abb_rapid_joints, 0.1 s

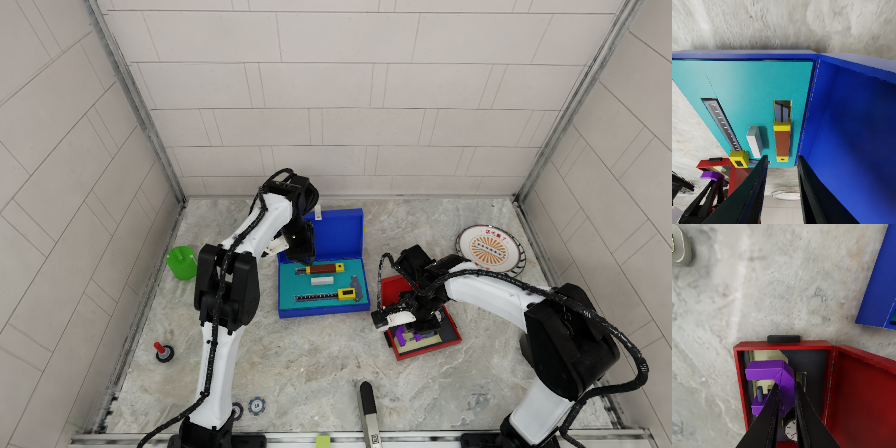R joints 31 100 64 -49 -11 -74, 259 -116 52, -3 20 -98, 97 25 2, 15. L joints -17 130 120 -74 11 -113, 431 131 102, 2 -21 -98, 100 8 0, 31. Camera -122 66 886, 65 -1 -76, -1 -100 1
T_ROB_R: MoveAbsJ [30.7,99.7,64.1,-49.5,-10.8,-73.6], vmax, fine, tool0;
T_ROB_R: g_MoveTo 14.8;
T_ROB_L: MoveAbsJ [-16.6,130.4,119.8,-74.3,10.9,-112.9], vmax, fine, tool0;
T_ROB_L: g_MoveTo 30.6;

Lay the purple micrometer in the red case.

T_ROB_R: MoveAbsJ [31.1,99.6,63.2,-49.6,-11.3,-73.6], vmax, fine, tool0;
T_ROB_R: g_MoveTo 7.1;
T_ROB_L: g_MoveTo 30.2;
